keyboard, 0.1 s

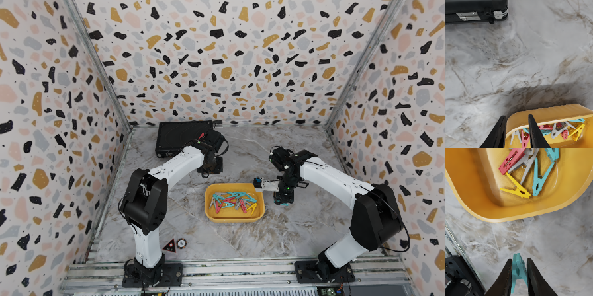R 235 773 375, -9 99 -8, 23 10 97, 17. L -24 763 507, 14 94 32, 99 -14 -4, 28. Camera 879, 1 77 64, 100 -2 0

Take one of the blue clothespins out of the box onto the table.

R> d15 f4 w2 e1 x5 L> d2 f1 s12 k1
